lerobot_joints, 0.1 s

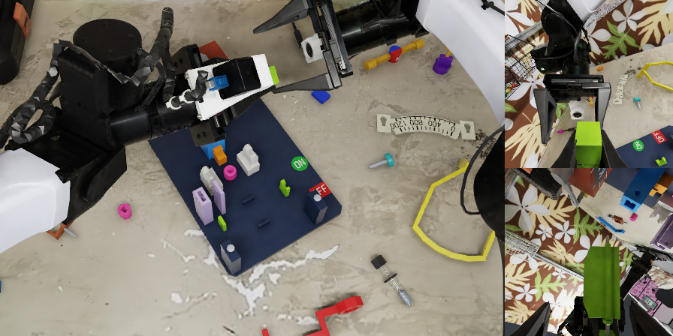R joints 14 133 125 -68 -71 69, 427 -31 207, -16 94 -30, -78 -31 -54, 77. L joints -30 91 59 19 32 39, 363 -11 248, 44 -88 -20, -81 -28 -52, 20. Camera 11 17 709, 46 -3 -89, -3 -100 2
{"right_j1.pos": 13.6, "right_j2.pos": 133.1, "right_j3.pos": 125.3, "right_j4.pos": -68.1, "right_j5.pos": -71.4, "right_j6.pos": 69.5, "right_grip.pos": 81, "left_j1.pos": -30.4, "left_j2.pos": 90.9, "left_j3.pos": 59.1, "left_j4.pos": 19.1, "left_j5.pos": 31.9, "left_j6.pos": 38.9, "left_grip.pos": 21}

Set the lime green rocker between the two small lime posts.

{"right_j1.pos": 13.6, "right_j2.pos": 133.1, "right_j3.pos": 125.3, "right_j4.pos": -68.1, "right_j5.pos": -71.4, "right_j6.pos": 69.5, "right_grip.pos": 82, "left_j1.pos": -29.9, "left_j2.pos": 91.4, "left_j3.pos": 58.8, "left_j4.pos": 24.8, "left_j5.pos": 33.1, "left_j6.pos": 38.3, "left_grip.pos": 0}
